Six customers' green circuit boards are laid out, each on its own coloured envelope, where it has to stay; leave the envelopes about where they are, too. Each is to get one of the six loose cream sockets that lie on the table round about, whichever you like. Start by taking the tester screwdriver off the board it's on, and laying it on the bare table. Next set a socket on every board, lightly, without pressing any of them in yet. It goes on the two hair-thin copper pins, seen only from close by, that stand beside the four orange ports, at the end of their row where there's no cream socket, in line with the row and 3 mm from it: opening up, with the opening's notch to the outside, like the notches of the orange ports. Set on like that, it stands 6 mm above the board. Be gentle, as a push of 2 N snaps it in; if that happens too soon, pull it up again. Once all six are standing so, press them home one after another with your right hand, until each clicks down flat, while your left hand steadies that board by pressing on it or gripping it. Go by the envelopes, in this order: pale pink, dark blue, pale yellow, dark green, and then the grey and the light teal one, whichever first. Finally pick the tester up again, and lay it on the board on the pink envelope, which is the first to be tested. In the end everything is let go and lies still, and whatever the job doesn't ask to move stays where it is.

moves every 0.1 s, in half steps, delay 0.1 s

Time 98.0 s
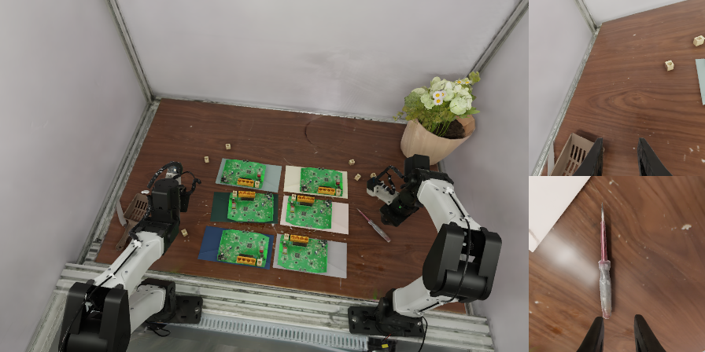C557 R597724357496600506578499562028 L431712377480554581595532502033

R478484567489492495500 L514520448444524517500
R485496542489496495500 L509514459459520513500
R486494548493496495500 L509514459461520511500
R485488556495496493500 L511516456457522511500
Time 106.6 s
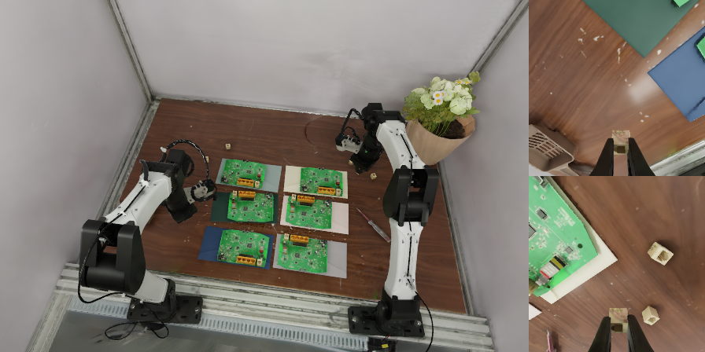C557 R584727403501600500566499575015 L442723355499600501565501424014

R425470465496462499500 L525494521494440501500
R423486465496460499500 L525494527498440500500
R429494464496460499500 L526490533500440500500
R432496468498462498500 L526490535500440500500
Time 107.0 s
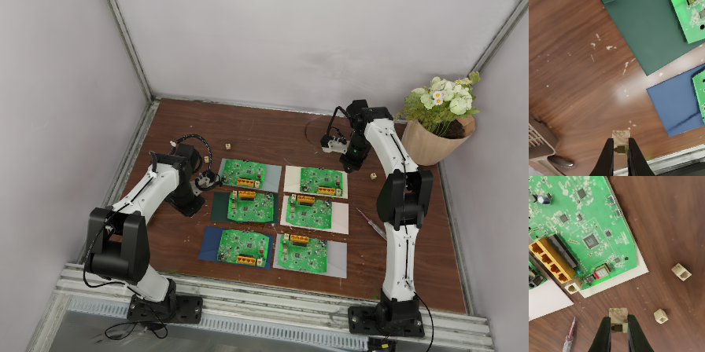C557 R570722397502600499550500586015 L447723358499600498584499446014

R430494474500460498500 L527490537500440500500
R429494477500460500500 L526492535500440500500
R427494479502460500500 L526492535500440500500
R429496477500460500500 L526492533500440500500
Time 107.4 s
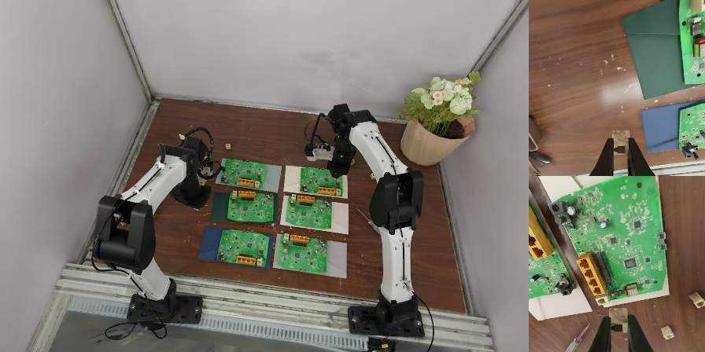C557 R559722393502600498533501594015 L451723364500600498596499471014

R433508476500462500500 L526492535500440502500
R435522478500464500500 L526492535500440502500
R452538484500472500500 L526494535500440502500
R465546492502478500500 L524494533500438502500
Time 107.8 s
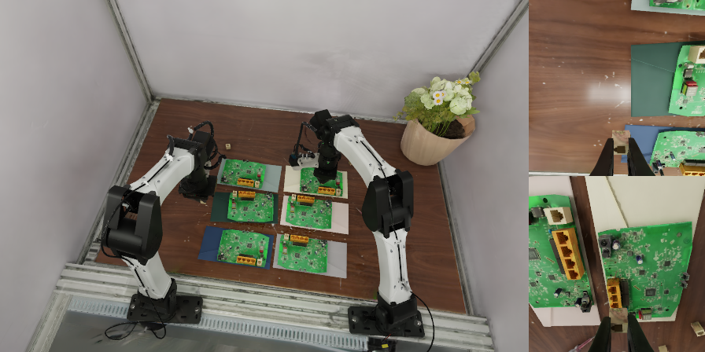C557 R549724389503600497519502598015 L455723369501600498600499495014

R482530502504486501500 L524494533500438502500
R491512509506492501500 L524494533500440502507
R493498511506494501500 L524494533500440502500
R495494509504494501500 L524494531498440502500
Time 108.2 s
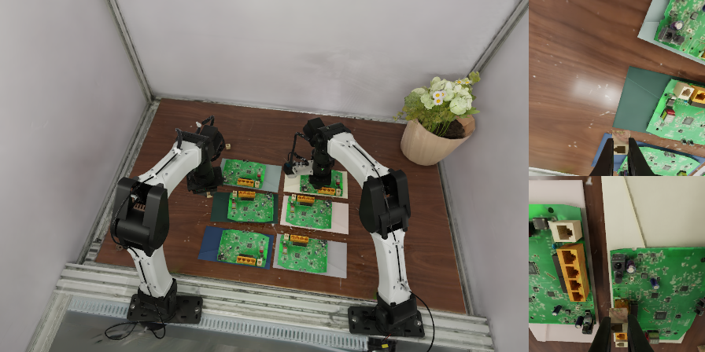C557 R547730388503600497513503599015 L460723375502600499597499523015

R496494502 L524494531498440502500
R496494502 L524494531498440502500
R496494502 L524496529498440502500
R496494502 L524496529498440502500
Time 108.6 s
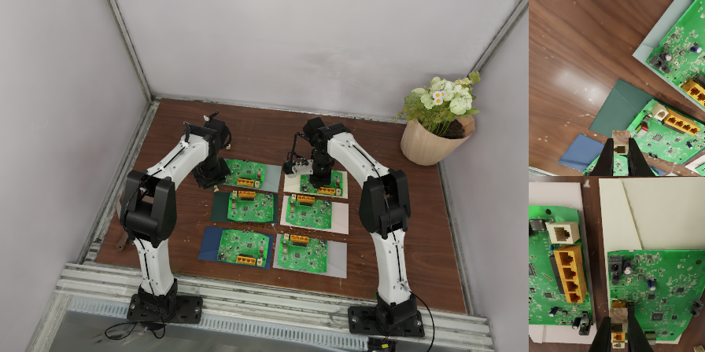C557 R547730389502600498512502599015 L465723381503600500586498551015

R496496502 L524498529497440504500
R496496502 L522498530497440504500
R498496502 L522498528497440504500
R498496502 L519498526497440504500
